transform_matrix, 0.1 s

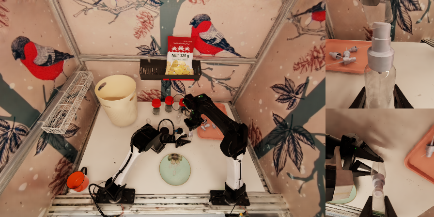R 342 -117 163, -3 -1 -100, 49 -87 0, 16. L 337 -113 50, 6 -100 -5, -100 -6 0, 35. Camera -153 78 916, 66 -1 -75, 1 -100 3
right matrix: 0.870 0.491 -0.032 0.342 0.491 -0.871 -0.014 -0.117 -0.035 -0.004 -0.999 0.163; gripper: 0.016
left matrix: 0.004 -0.998 0.064 0.337 -0.049 -0.064 -0.997 -0.113 0.999 0.001 -0.049 0.050; gripper: 0.035

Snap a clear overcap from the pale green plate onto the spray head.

right matrix: 0.874 0.487 -0.005 0.345 0.487 -0.874 -0.003 -0.118 -0.006 0.001 -1.000 0.167; gripper: 0.000
left matrix: 0.004 -0.998 0.065 0.336 -0.055 -0.065 -0.996 -0.112 0.998 0.000 -0.055 0.046; gripper: 0.014
